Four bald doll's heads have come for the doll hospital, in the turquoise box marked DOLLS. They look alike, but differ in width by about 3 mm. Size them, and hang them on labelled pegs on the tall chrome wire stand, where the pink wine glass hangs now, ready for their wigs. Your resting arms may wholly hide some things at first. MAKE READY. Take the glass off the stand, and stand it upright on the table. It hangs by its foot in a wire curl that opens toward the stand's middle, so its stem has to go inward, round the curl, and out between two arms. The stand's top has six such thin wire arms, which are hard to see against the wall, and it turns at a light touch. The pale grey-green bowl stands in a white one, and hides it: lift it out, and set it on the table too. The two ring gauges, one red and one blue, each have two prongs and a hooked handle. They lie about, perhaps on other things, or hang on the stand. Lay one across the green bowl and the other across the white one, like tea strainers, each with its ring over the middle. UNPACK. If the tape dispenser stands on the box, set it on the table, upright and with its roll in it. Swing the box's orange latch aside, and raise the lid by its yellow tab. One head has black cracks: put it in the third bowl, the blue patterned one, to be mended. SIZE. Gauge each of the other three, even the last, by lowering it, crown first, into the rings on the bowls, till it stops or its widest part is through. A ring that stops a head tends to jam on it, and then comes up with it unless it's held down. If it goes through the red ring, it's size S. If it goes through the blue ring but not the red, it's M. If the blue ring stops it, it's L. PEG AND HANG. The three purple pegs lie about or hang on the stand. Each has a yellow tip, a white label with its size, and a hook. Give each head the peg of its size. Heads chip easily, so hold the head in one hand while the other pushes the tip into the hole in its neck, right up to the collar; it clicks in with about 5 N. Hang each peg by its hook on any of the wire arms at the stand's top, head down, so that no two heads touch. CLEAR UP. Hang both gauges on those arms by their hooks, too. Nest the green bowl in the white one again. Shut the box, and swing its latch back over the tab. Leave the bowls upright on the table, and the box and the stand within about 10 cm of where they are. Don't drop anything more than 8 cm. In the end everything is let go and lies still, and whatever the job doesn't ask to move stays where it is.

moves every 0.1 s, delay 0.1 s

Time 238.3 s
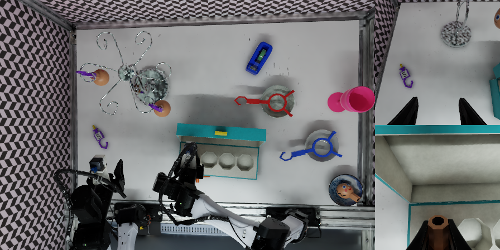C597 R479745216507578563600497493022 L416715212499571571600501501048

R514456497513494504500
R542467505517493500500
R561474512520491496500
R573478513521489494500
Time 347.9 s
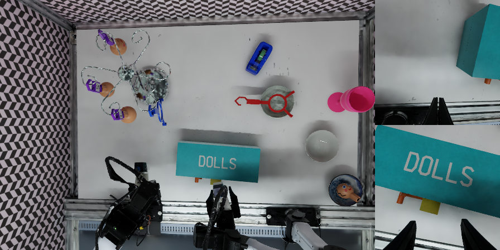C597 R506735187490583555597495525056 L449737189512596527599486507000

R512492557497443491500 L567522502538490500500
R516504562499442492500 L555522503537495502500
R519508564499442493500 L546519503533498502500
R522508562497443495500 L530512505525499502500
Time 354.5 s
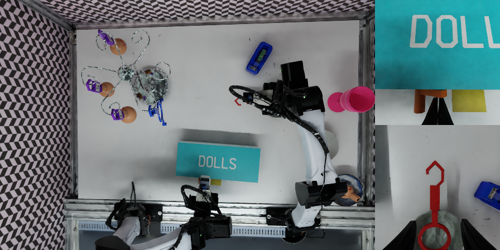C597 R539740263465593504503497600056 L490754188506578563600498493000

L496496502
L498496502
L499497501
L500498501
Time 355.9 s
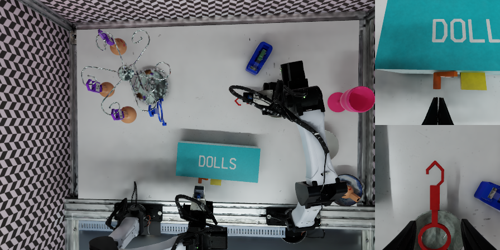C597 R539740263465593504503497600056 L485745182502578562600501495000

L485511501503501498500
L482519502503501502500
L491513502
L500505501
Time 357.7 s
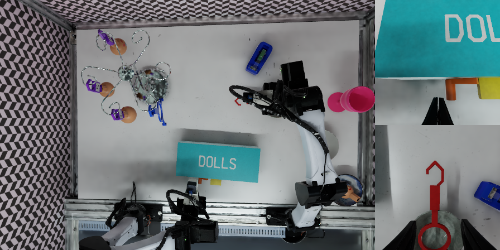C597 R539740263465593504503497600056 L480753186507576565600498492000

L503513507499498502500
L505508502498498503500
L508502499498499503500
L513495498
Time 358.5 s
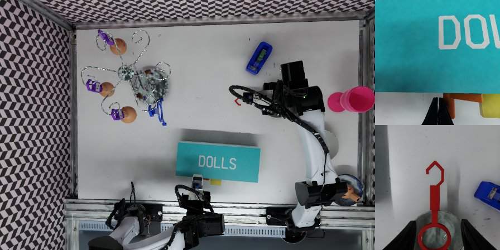C597 R539740263465593504503497600056 L483754189501577564600505493000

L521497497499499495500
L515499497499499495500
L509501498499499496500
L508501498499499496500
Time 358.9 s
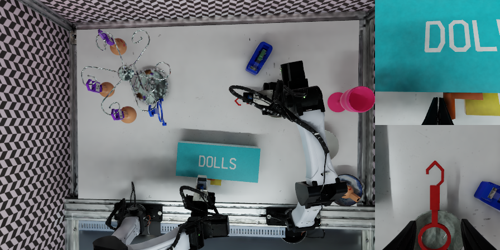C597 R539740263465593504503497600056 L486753189502576565600504493000

L508501498499499496500
L508501498499499496500
L508501498499499497500
L506501499
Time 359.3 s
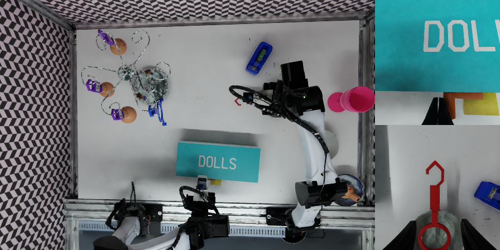C597 R539740263465593504503497600056 L487753189502576565600502494000

L504500499
hold
hold
hold
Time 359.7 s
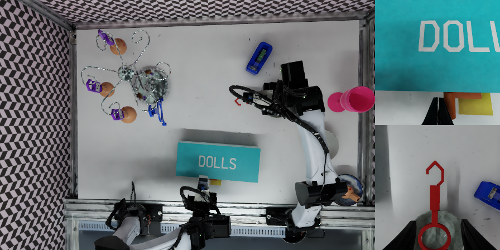C597 R539740263465593504503497600056 L488753189503576565600501494000

R496508504500503500484 L493491492499499502500
R492517508501505501484 L486481484499498505500
R490524506501505501491 L478474486500501506500
R489525505501504500500 L469472493501503506500
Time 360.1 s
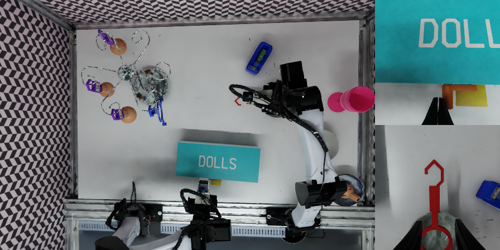C597 R539743263465594504506498600041 L489751186503577564600501494000

R487521505 L448471508501503507500
R485516506503501500500 L432473518501504509500
R487514504502500500500 L421477525501505511500
R489513502 L420479525500506512500
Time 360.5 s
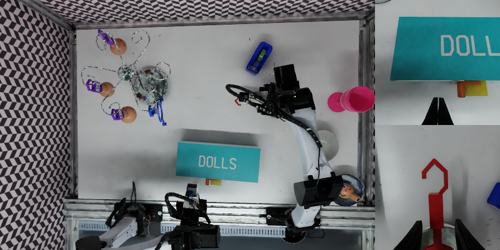C597 R536751262465594503508499600041 L475739189507576565600497493000

R493510501500500500500 L426479523500509511500
R495507499 L432479522500512510500
R495502501 L437478523501514508500
R495502501 L442477523502517507500
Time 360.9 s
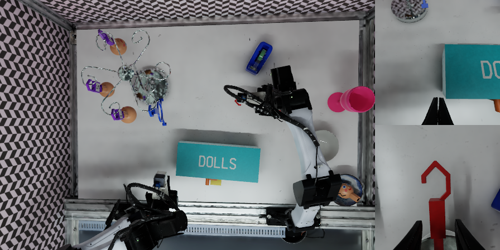C597 R536753262465594503508500600041 L455729197507574566600496494000

R495502501 L444477525504516507500
R495502501 L447475526506516505500
R495502501 L454476524505513504500
R496502500 L460474523506510502500
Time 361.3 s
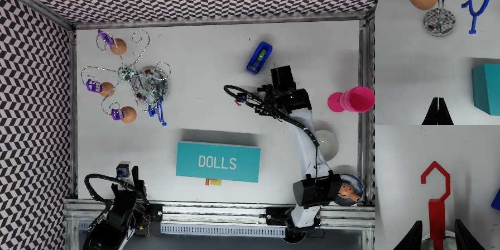C597 R535753262465594503508500600041 L429722206501573568600499500000

R497502500 L472479517505507502500
R499502500 L475486513503501501500
L487491507503502501500
L496492504503503501500
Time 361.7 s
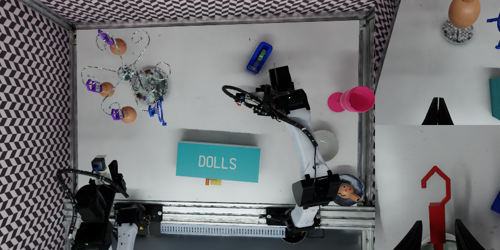C597 R534753262465594504508499600041 L415717211497573568600500505000

L502493503504504501500
L503493503503504501500
L502493502504503501500
L502493502504503501500
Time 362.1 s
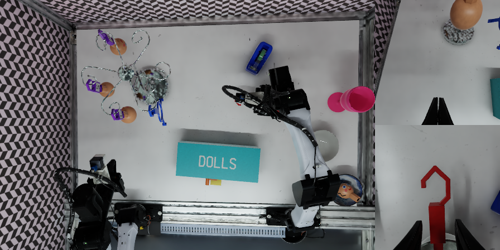C597 R534753262465594504508499600041 L415717211498573569600500503000

L501495502503502501500
L500497502
L500498501
hold
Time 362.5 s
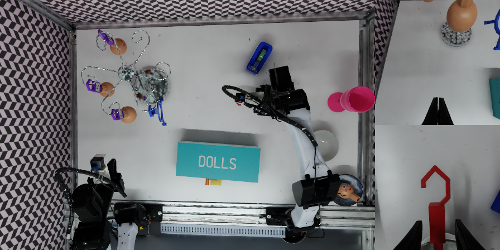C597 R534753262465594504508499600041 L416716212499572570600501501000

hold
R500501500499500500460
R500501500499500500460
R500501500499500500483
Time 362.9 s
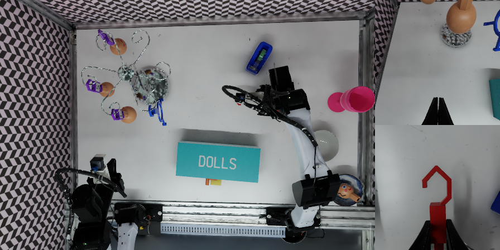C597 R534753262465594504508499600018 L416715212499571570600501501000

R500501500499500500483
R500501500499500500483
hold
hold
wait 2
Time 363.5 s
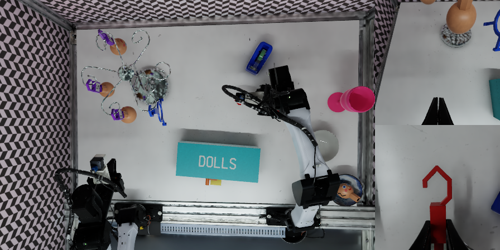C597 R534754262465594503508500600018 L416715212499571570600501501000

hold
R499486498499501501490
R497473496497503502490
R485454510506508510490
R472441524515512518490
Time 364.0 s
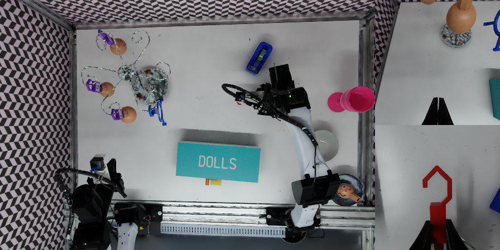C597 R534751263465594503509501600018 L416715212499571570600501501000

R457428531524518528490
R445409537533522537490
R440396536538525541490
R441388539542526543490
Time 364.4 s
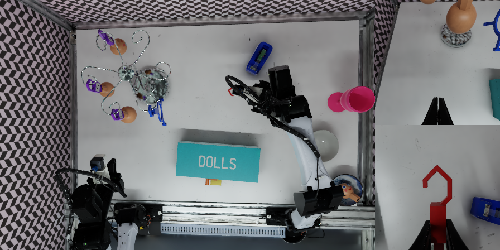C597 R525740268451584523529491595018 L416715212499571570600501501000

R444389538542527544490
R449391535541528545490
R453391531541528546490
R457386527542528547490
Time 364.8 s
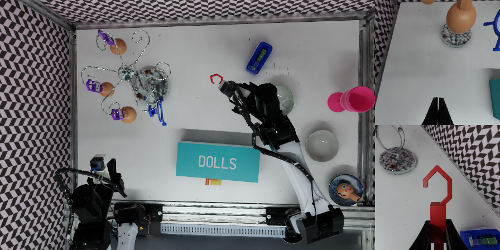C597 R506722275438554557556479580018 L416715212499571570600501501000

R469386523544527549490
R481390519544525551490
R497419520540524550490
R508446520535523548490
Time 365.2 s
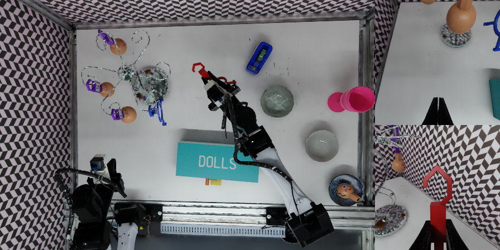C597 R491702281441509580578482560018 L416715212499571570600501501000

R502467516528520539490
R492472510523516531490
R480462501519510521490
R474454493516505514490
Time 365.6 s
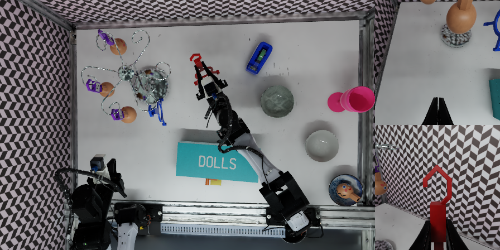C597 R484711289456485589590495544018 L416715212499571570600501501000

R478448488514502512490
R482450488513501511490
R493461491511502509490
R502471494509502507490
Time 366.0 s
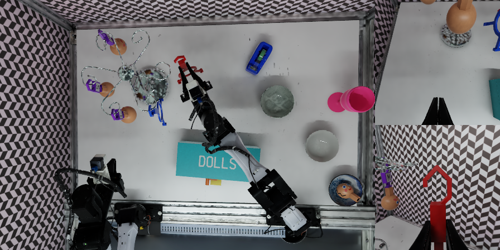C597 R474704287457476587590498544018 L416715212499571570600501501000

R507475496508503506490
R509474497508503506490
R509472496509503506490
R509472496509503506490
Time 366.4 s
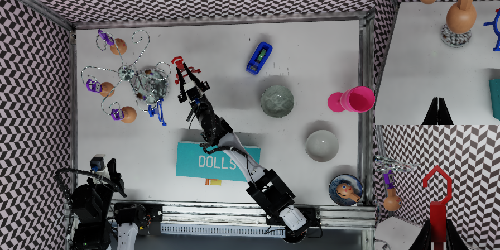C597 R473704287457476587590498544018 L416715212499571570600501501000

R509472496508502506490
R507475496507502506490
R506479497506501505490
R504483497505501503490
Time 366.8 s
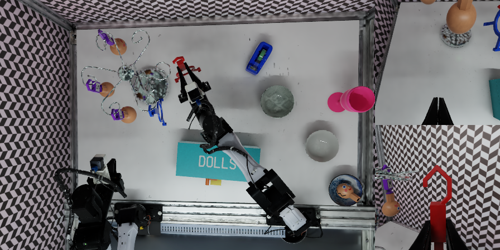C597 R474701287459471587591499542018 L416715212499571570600501501000

R502489498503500502490
R501495499
R501497499
R500498500
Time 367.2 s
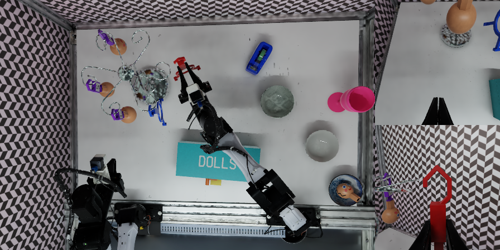C597 R474698286461467586591500542018 L416715212499571570600501501000

hold
R498497497499500499490
R496495495499501499490
R494492492
R490490488499499500490
R490489489
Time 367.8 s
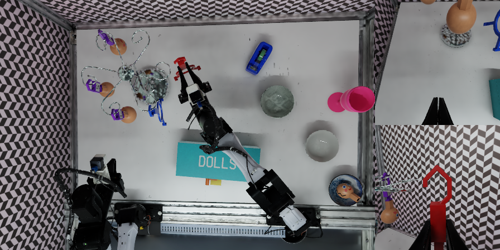C597 R474698286461467586591500541018 L416715212499571570600501501000

R493489491
R498490494
R499491496
R500491497
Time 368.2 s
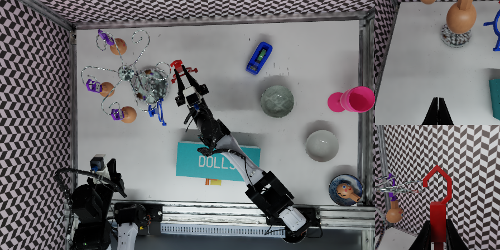C597 R472697284460467586591500542018 L416715212499571570600501501000

R499492497
R499492497
R499495497
R498499498
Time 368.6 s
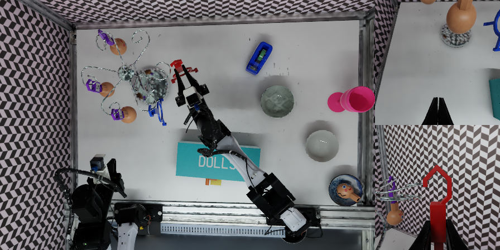C597 R473695284460467586591500542018 L416715212499571570600501501000

R498503499
R498504500
R499504500
R500503501
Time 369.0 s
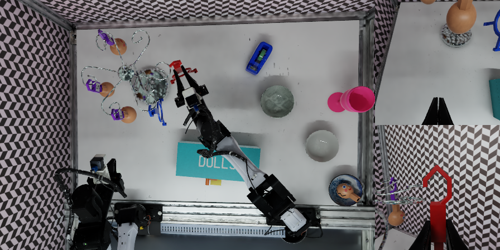C597 R472694283460467586591500542018 L416715212499571570600501501000

R500503501
R500503501
R500503500
R500503500
R500503500
R497505501500501499490
R495507501
R492506499
R489506498
R487507498
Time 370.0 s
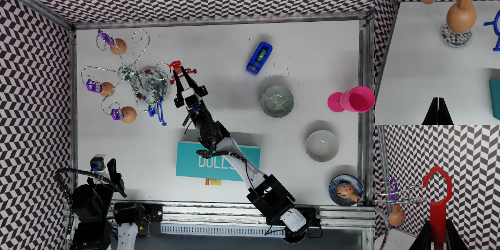C597 R471694282461467586591501542018 L416715212499571570600501501000

R487509498501501499490
R488517500
R486523500499499497490
R486524500499498497490
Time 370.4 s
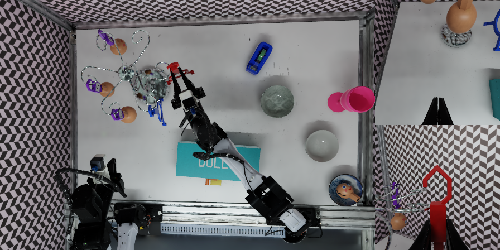C597 R470692281463465586592502540018 L416715212499571570600501501000

R487522500499498497490
R487521500499498497490
R487520500499498497490
R487520500499498496490
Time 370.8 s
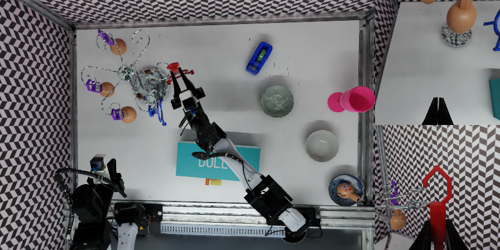C597 R470693282464465587592502539018 L416715212499571570600501501000

R487520500499497496490
R488518499499497496490
R489514498499497496490
R496505500
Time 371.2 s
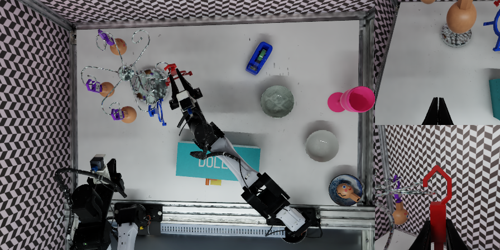C597 R467697281462467586591501541018 L416715212499571570600501501000

R502499502
R502499502
R502499502
R502499502
hold
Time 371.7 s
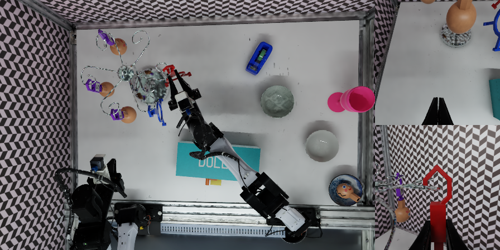C597 R467698281461467586591500541018 L416715212499571570600501501000

hold
hold
hold
hold
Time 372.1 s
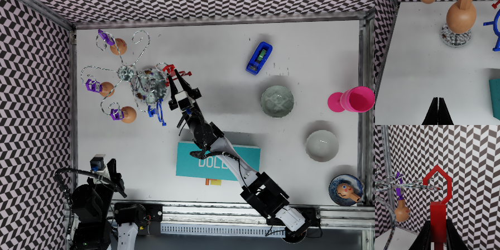C597 R467698281460467586591499542018 L416715212499571570600501501000

hold
R501497499
R501497499
R501497499
R501499499501501502490
R502501498
R502504499
R501508499
R501508499
R501508499
R501509500500501501518
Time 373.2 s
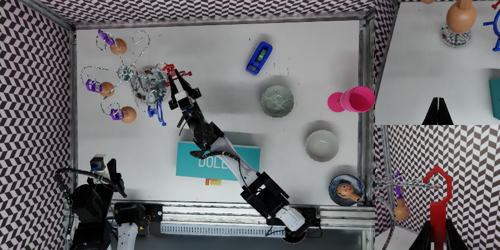C597 R467698281460468586591499542018 L416715212499571570600501501000

R501509500500501501518
R500509500499501501516
R500512501
R499514502497501499500
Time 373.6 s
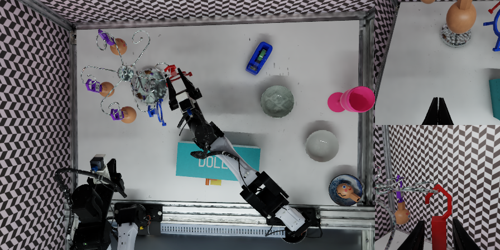C597 R467697281461464585591500542035 L416715212499571570600501501000

R500512502497500498500
R502505501499501500500
R504497499501501502500
R509496489502501503500
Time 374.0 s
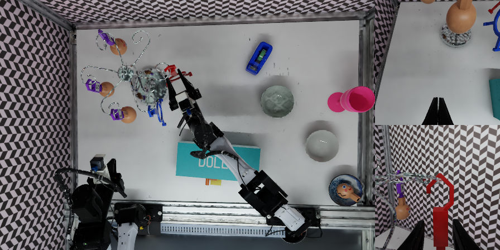C597 R467700281460466585591500542035 L416715212499571570600501501000

R514500480502501503500
R516516473495501497500
R518515469491500494500
R533513468481501486500
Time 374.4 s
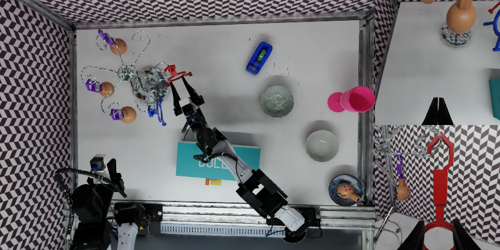C597 R470717274458478588590495542035 L416715212499571570600501501000

R546517471471502478500
R561521473463503471500
R570528474459504467500
R578537474456504464495
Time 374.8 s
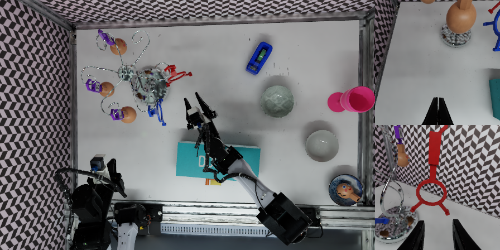C597 R482721265457509590589487544035 L416715212499571570600501501000

R581547470453504462495
R580551464451503461500
R578543461452502461500
R578530462454502463500
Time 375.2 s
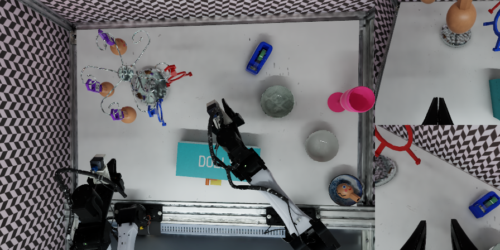C597 R504731260475557578585474546030 L416715212499571570600501501000

R580522461456502464500
R578520465457503465500
R575526466457503465500
R565526470461503469500
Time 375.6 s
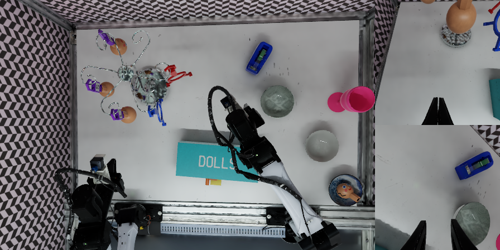C597 R524736255500586552578467553030 L416715212499571570600501501000

R557519473467503474500
R541508483478502482500
R528501492487502489500
R519495495493501494500
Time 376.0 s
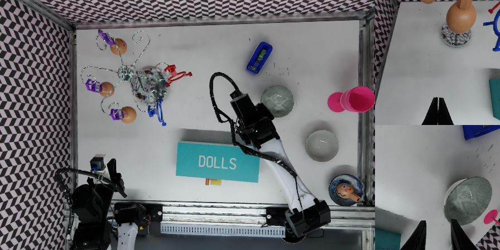C597 R537745252522594526573467560030 L416715212499571570600501501000

R514493495496501496500
R512492494497501497500
R511491495497501497500
R511491495497501497500
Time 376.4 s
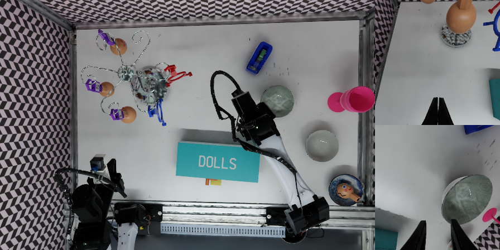C597 R538745252524594523572467561030 L416715212499571570600501501000

R510491496498501497500
R509494496498500498500
R507496496
R504497497
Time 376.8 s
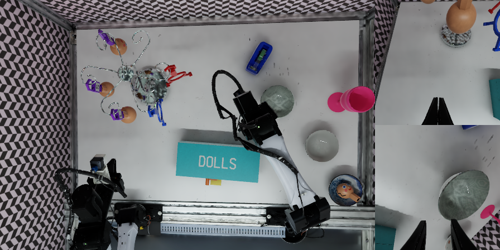C597 R540744252526594522572466561030 L416715212499571570600501501000

R501497499
R499497500
R499497501
R499497501
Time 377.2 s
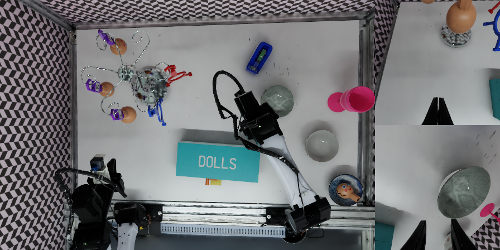C597 R541744251526594520571467562030 L416715212499571570600501501000

R499497501
R499497501
R499497501
R499497501
R499497501
R499497501
R500507508503500501500
R501517514506499502500
R505527513504499502500
R510533509
R511530504499500500500
R509528500497501499500
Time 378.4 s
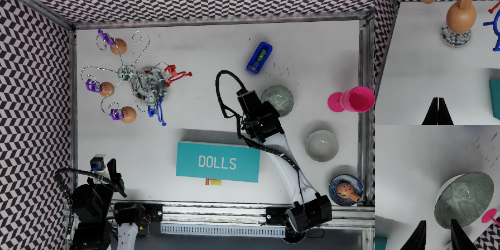C597 R544750253526594523572465561030 L416715212499571570600501501000

R505521498497500499500
R502518497497500499500
R502517496496500499500
R502516496496500499500
